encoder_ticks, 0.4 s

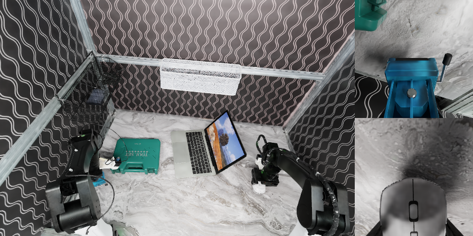R joints -1 108 73 -56 0 -2, 333 -317 33, -2 0 -100, -1 -100 0, 58. L joints 25 95 72 -69 -12 85, 244 456 103, -12 18 -98, -87 -50 1, 35. Camera -60 76 876, 67 5 -74, 11 -99 3
2032,3275,2884,1406,2051,2030,58,2329,3125,2871,1262,1916,3020,35

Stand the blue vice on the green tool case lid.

2032,3275,2884,1406,2051,2030,52,2223,3112,2946,1224,1906,3171,0
